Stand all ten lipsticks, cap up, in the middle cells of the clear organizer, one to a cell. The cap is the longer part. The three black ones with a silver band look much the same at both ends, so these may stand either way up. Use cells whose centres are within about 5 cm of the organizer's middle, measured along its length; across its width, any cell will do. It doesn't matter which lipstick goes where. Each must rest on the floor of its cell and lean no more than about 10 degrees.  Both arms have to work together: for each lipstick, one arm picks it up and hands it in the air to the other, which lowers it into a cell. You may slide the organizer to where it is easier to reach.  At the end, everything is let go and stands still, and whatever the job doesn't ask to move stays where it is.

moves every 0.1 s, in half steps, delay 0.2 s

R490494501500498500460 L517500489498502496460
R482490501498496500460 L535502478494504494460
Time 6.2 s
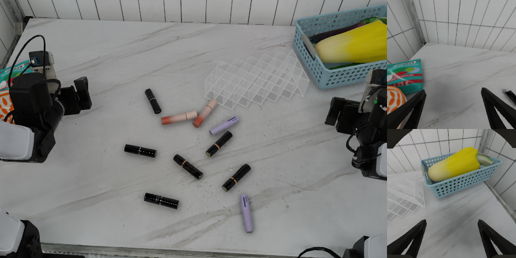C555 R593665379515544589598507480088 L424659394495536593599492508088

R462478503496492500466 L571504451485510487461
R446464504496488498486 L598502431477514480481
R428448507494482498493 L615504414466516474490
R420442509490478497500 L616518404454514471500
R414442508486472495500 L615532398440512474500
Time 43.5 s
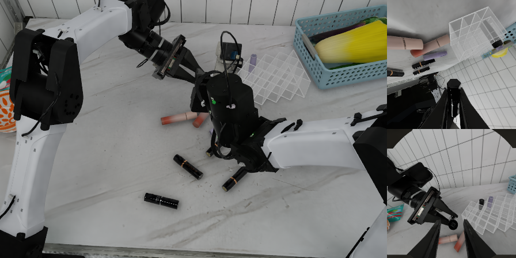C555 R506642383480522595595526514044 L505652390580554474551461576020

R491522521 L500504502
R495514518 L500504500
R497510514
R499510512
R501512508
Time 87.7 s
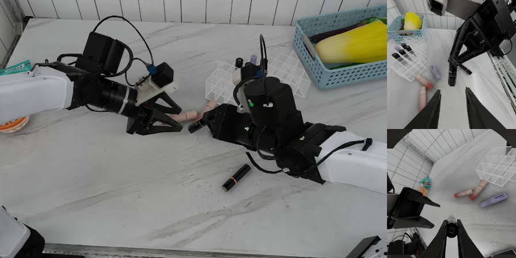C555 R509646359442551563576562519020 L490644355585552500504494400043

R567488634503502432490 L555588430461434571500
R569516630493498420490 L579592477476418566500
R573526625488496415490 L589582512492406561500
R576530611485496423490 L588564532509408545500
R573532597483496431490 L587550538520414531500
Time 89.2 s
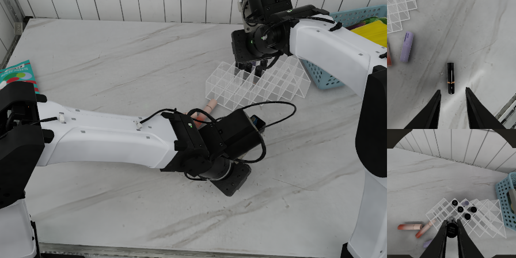C555 R529645404483576563597502523020 L521668337537588531569496427043

R510518499496504496490 L493508509506496504500
R508512499 L492510505
R504508498 L494508500
R502504498 L496504498
R502504498
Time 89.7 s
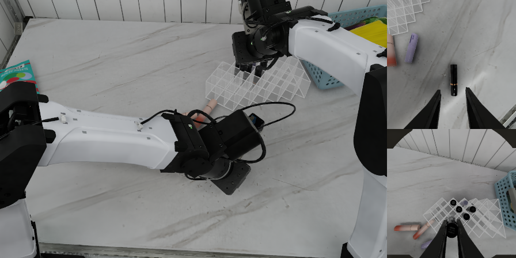C555 R531647404485577562598501522020 L520669339535587535571500429043

hold
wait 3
R500498502502502500490 L504508498
R502494506504502500490 L508516497
R502494506 L510532499
R500494506 L510544501
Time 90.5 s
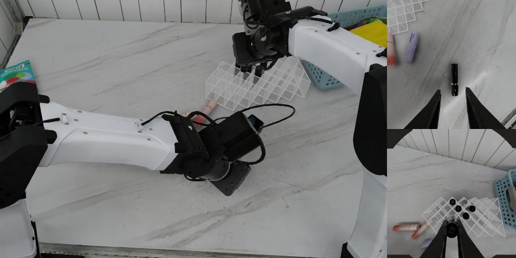C555 R531648404486578562598500521020 L521669339535587535570500429043

R500498506 L508548505
R500502506 L511544507
R498508506502502500490 L513532509
R498516506500500500490 L513526509
R498520506498500498490 L511516509
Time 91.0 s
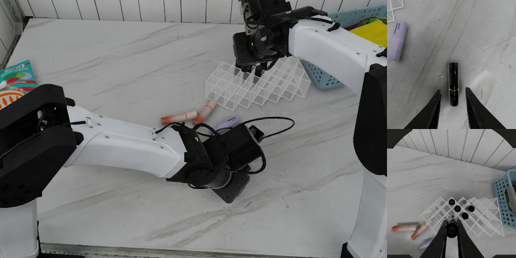C555 R531648404487578562598500521020 L522679339534588534570501429043

R496522504 L509512507
R496520504498500500490 L504508506
R496518504498500500490 L502504504
R496522506498500498490 L500504504
R496526506498500498490 L500504502
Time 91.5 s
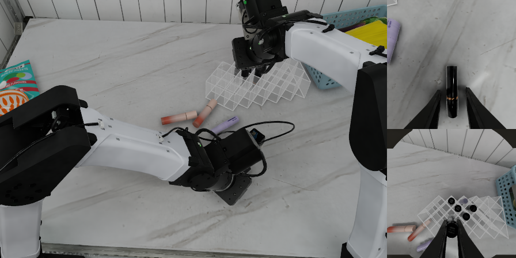C555 R532653404488580559598499521020 L523681339535587535570500429043

R496530506496500498490 L500504502
R496538504494500498490 L500504502
R496542504 L500504502
R496532504502498502490
R498530504506498504490 L500500500498500500468
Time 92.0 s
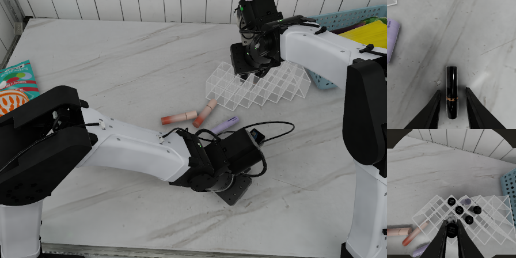C555 R531659405489582556598499520020 L523681339535587535570500429043

R498530504508498505490 L500502500498500500468
R498520506508498505490 L498502498498500502482
R498512506506498504490 L496502498498500502493
R496502506506498504490 L496502498498500502493
R496498506 L498502498498500502493
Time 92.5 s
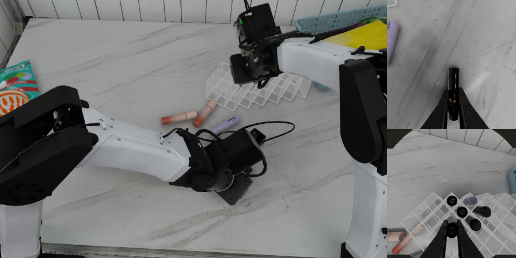C555 R532665405489581558598499520020 L524681339536586535570499429019

R496498504
R494496504
R494496504 L496502498
R494496502
R494496502
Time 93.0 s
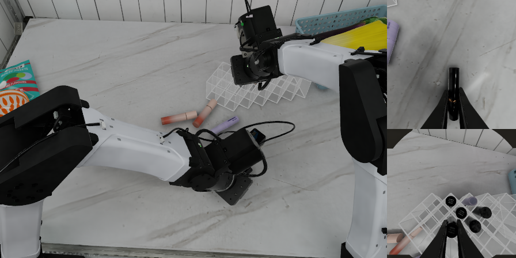C555 R532665405488580559598500520020 L524681339536587535570499429019

R496496500
R496496502
R498496500
R498496500
hold
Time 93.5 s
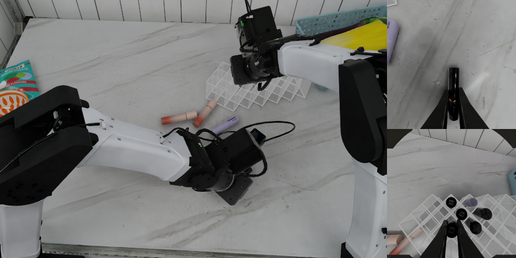C555 R532665406488579560598500521020 L523681339536587534570499429019

hold
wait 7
R500496500500500500514
R500496500500500500513
R500496500500500500510
hold
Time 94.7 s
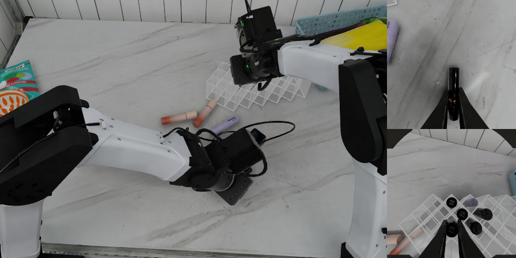C555 R531665406487579560598500521032 L523681339536587534570499429019

hold
hold
R500492500 L500496502
R500484502502500502500 L502488502502500498490
R500470502506500502500 L506474502504500494490
R498456504508500503500 L510460503505500490504
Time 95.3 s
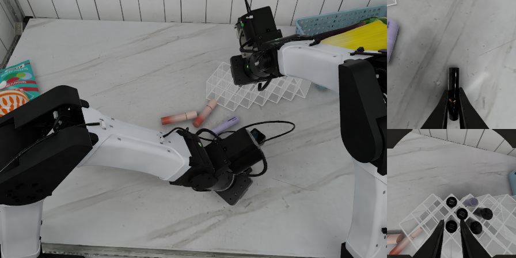C555 R532666405488580559598500521032 L523681339536587534570499429018

R500432494507500508500 L511434507507502484500
R501412486503498512500 L509410509509504479490
R503404452492494531512 L517384539521512456490
R505404422481492549512 L526368566536520435504
R507428391468490564507 L532374588553526422500
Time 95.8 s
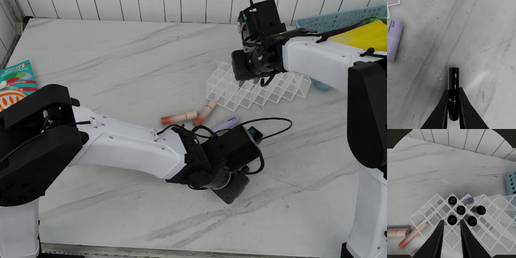C555 R532653402480578559597507523040 L520675341541585534569496428018

R501456372457486573500 L549374599566530413490
R491488368453484573500 L563370596575530417490
R481498371455484569500 L568358592581528418504
R478496385462486559500 L568358582577524429500
R477486401471488550500 L555370568570520441490
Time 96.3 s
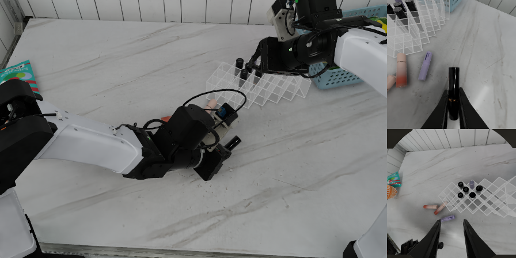C555 R536643382448573544585548522044 L520668358569555547559496419018

R481482429480490537500 L541382549557516452490
R486488445486492527500 L535390538545512461504
R490498465489494519500 L527406520534508470500
R492504474489498513500 L525420510526506474490
R495506482491498509500 L522430507523506478490
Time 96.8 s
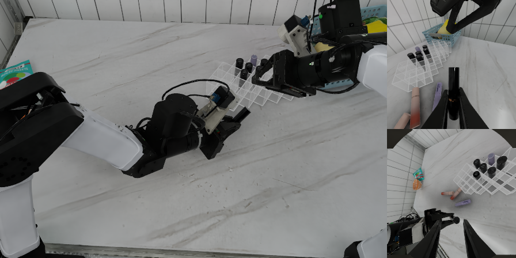C555 R534639372433565536574564521044 L524660366579534552554504416018

R495506486492500507500 L520436507521504481504
R497506486492500505500 L518440507519504481500
R497508488494500504500 L516442507517502481490
R497506490 L516444507515502483490
R500504494 L514452505513502485504
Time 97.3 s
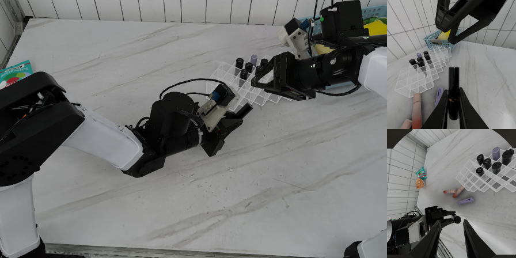C555 R533640371432565534573566520044 L525657366581529552553505415018

R500498498 L510462505511502489500
L508472501507500491490
L504486500
L502494500500500498504
hold
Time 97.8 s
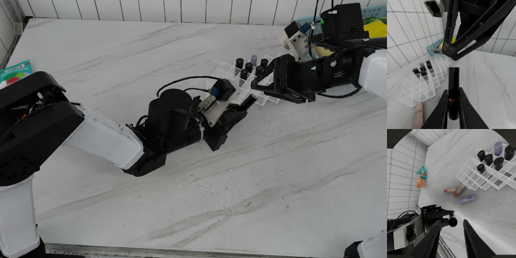C555 R533640370431564533572567519044 L526652367582521552552507415018

L498500500498500500490
hold
L500502498498500500504
hold
R494508496 L500502498498500502490
